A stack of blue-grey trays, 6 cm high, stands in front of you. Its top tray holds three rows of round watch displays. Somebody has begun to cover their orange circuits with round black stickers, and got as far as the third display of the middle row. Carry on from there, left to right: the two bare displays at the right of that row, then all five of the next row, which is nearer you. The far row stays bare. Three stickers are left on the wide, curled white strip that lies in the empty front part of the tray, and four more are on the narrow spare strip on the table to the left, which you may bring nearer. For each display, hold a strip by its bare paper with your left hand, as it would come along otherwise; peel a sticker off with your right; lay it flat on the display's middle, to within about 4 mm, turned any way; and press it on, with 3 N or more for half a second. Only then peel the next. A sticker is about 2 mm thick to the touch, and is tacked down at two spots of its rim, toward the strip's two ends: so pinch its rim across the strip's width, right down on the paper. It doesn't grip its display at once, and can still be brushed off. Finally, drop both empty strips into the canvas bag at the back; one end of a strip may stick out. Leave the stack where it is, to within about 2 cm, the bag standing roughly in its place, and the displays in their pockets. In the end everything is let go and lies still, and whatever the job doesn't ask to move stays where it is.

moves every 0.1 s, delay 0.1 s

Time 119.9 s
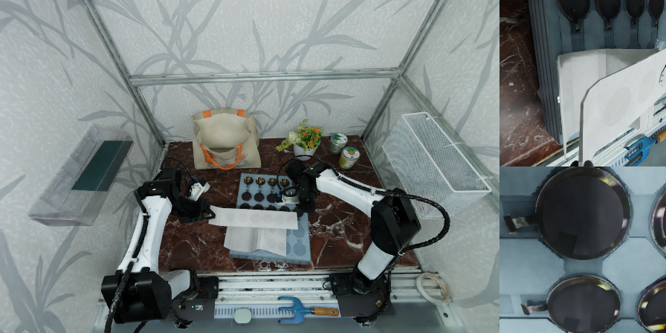C553 R550697345500600500511500599007 L463668326559580513581443485000

R576465485498497499500 L482434518525497515500
R569478481495494497500 L490437526525496515500
R548489481493492497500 L498439537525495515500
R533494483494492498500 L502439545526493514500
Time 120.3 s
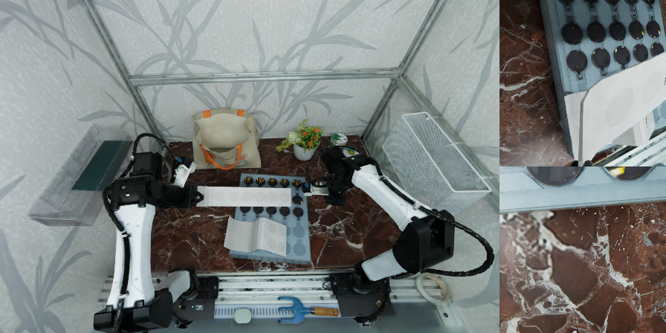C553 R573684345499600503516497599007 L458643331548578540587460472000

R518497486495493498500 L502438555528490513500
R509498489497494499500 L501436560530488513500
R505500491497496499500 L499431563532487513500
R504500492498497499500 L498427564534487513500
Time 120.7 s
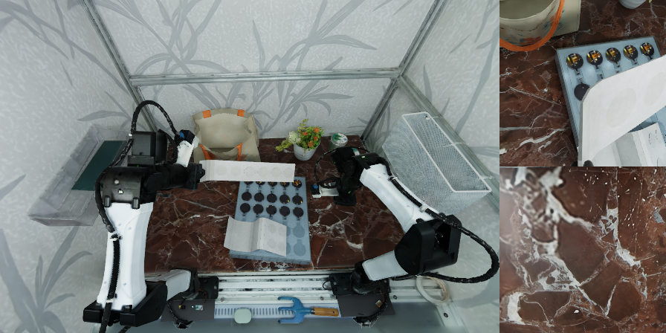C553 R578683343500600501512499599007 L462623343539569561591480465000

R504500493498498499500 L490431569535488517500
R504500493498498499500 L484436572535490522500
R503500494 L476443576535492529500
R503500495 L472447578535494534500
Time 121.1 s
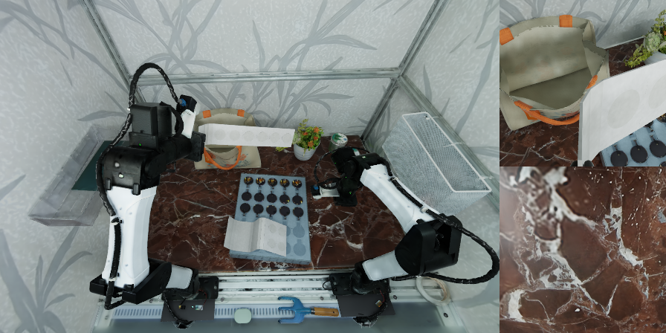C553 R579683342500600500510500599007 L462604360526552581594504467000

R502500497 L469448578536495536500
L467444578537496538500
L471445576538497538500
L475447573539498539500
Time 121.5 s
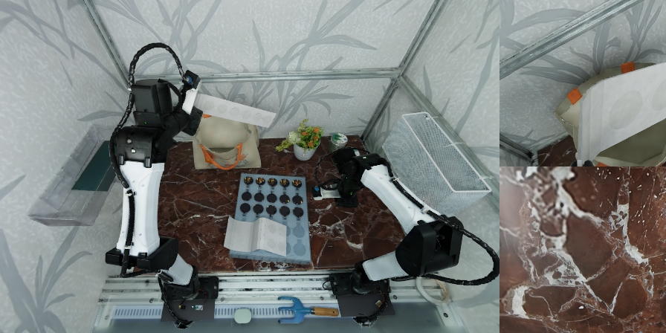C553 R579683341501600499509501600007 L454593381512533593587542474000

L485468565529503541500
L493488560518505544500
L501511556509507546500
L507527552504508547500
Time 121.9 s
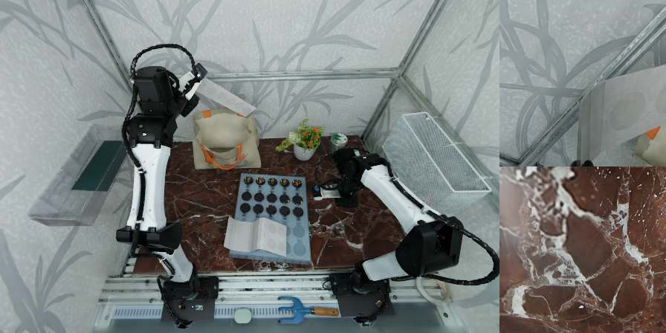C553 R579683341501600499509501600007 L450589400508517598562576482000

L510545545498508536500
L512557543493507525500
L515569543489505516500
L516582545485504511500
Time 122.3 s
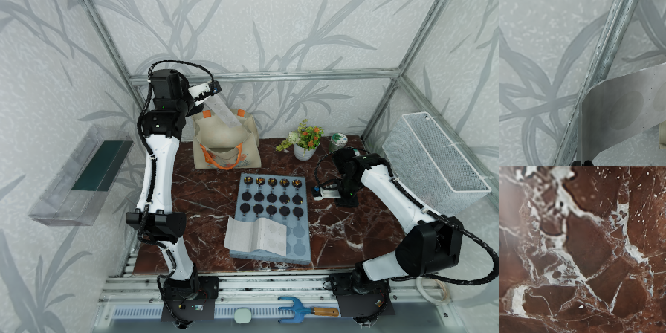C553 R579683341501600499509501600007 L451602411510526596532591473000

L516579540485503508500
L514569534487503506500
L510550525491501505500
L507535519495501503500
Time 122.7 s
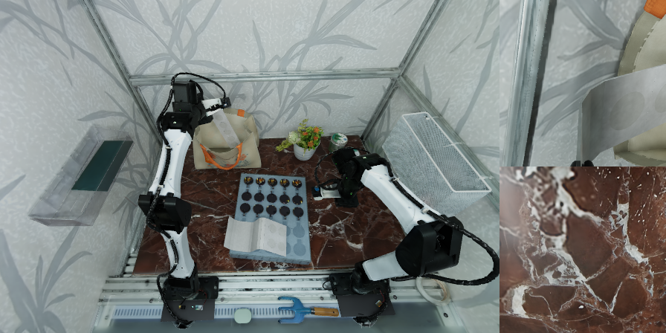C553 R579683341501600499509501600007 L455626421511544589523586455000

L505518514
L504507511
L504505510
L504505510
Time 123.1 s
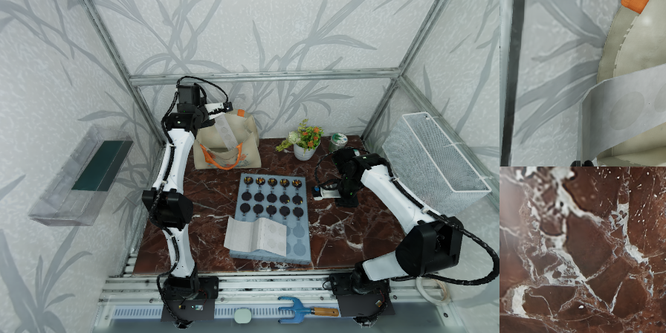C553 R579683341501600499509501600007 L456631422511548587521585451000

L504505510
L505505510
L504504510
L502503508
L500500505
L498497502
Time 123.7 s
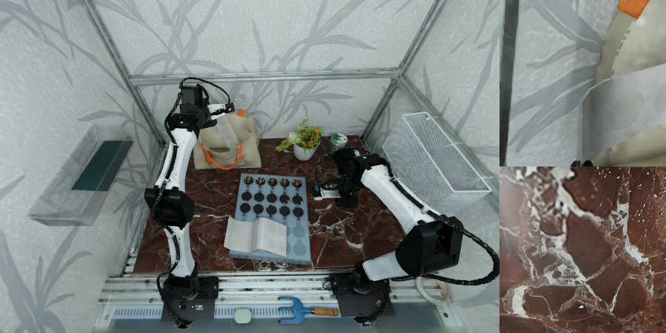C553 R579683341501600499509501600007 L457633424512547587521585451000

L498498501
L498500499
L498501499
L499502498
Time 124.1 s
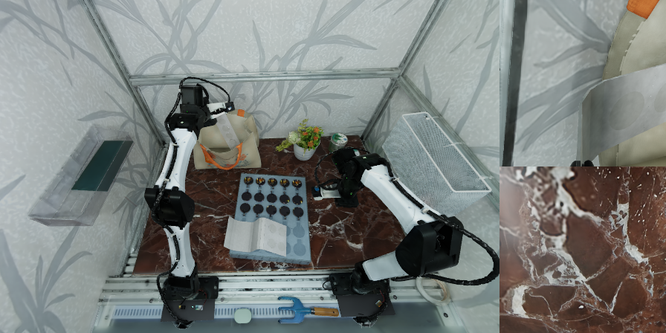C553 R579683341501600499509501600007 L457632425511546588521586453000

hold
hold
L500497498
L500496498
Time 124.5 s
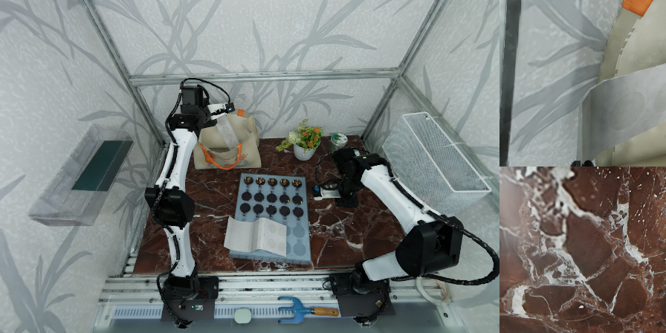C553 R579683341501600499509501600007 L457634425511547588521585452000

L500496498
L500496498
L500496498
L500496498
L500497498
L500497498
L500497498
L500497499500500500540
L500497499500500500540
L500496499500500500540
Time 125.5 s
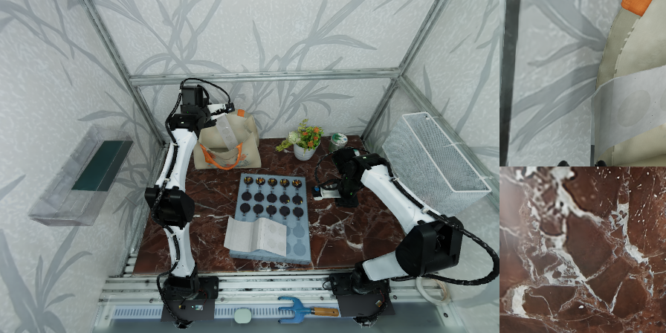C553 R579683341501600499509501600007 L457634425511547588521585452027

L500497500501500500531
L500499500500500500524
L500501500500500500509
hold
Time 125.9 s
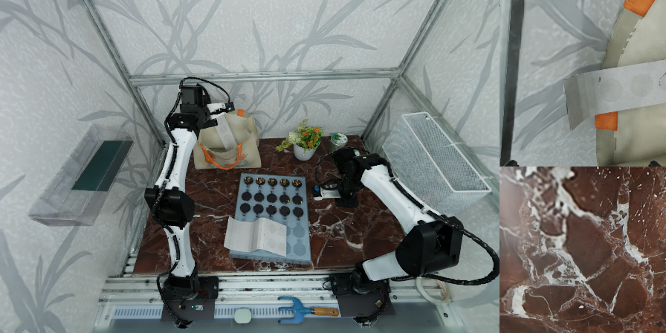C553 R579683341501600499509501600007 L457633425511546588521585452069

hold
hold
L499495491498499499500
L498489481496497498500
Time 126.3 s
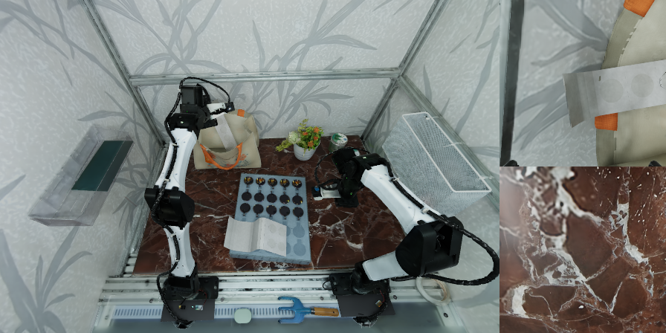C553 R579683341501600499509501600007 L457633424511547588521585452069

L495475458492494495500
L493460439490492492500
L494467423484487486478
L496485415477483482478
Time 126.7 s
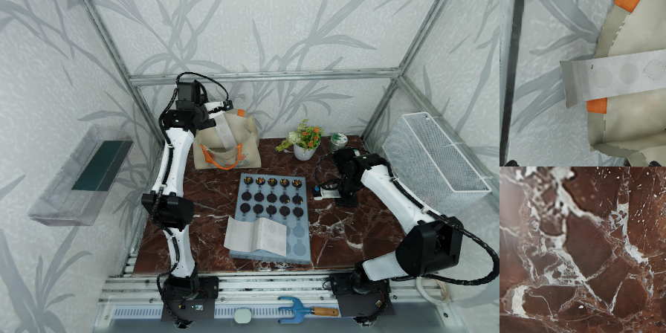C553 R579683341501600499509501600007 L456625414509551585526581448065

L501522414467479478488
L505550418460477476500
L506567420455475475500
L506566420455474475500
